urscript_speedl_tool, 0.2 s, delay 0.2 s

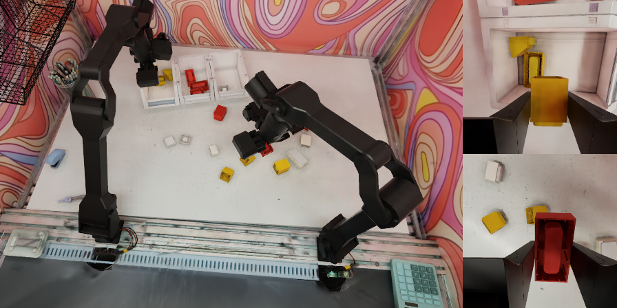R 102 677 396, -12 98 17, 87 2 50, 27. L -246 694 682, 0 97 26, 17 26 -95, 27. Camera 811, 2 88 47, 100 -2 0

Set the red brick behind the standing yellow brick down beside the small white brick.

speedl(in_tool([0.057, -0.006, 0.025, -0.01, -0.11, 0.51]), a=5) # right
rq_move(255) # right
speedl(in_tool([-0.005, 0.043, 0.157, 0.01, -0.10, 0.03]), a=5) # left
rq_move(255) # left
